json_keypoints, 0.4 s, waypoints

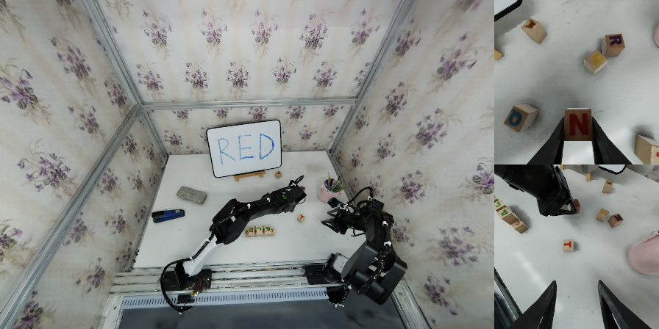R 206 -324 120, 49 51 -70, 71 -70 -1, 51. L 340 -167 52, 56 -22 -79, -46 -89 -8, 29. Camera -141 53 910, 66 -2 -76, -4 -100 0
{"right": {"points": [146.8, -385.1, 204.0, 180.6, -298.9, 119.8, 231.5, -348.7, 119.3]}, "left": {"points": [272.3, -139.7, 147.2, 328.9, -188.1, 50.0, 351.2, -145.1, 53.7]}}

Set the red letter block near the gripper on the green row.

{"right": {"points": [146.9, -385.2, 204.0, 180.3, -298.6, 119.8, 231.7, -348.9, 119.2]}, "left": {"points": [235.0, -26.1, 200.0, 260.3, -91.0, 101.8, 277.6, -80.9, 101.6]}}
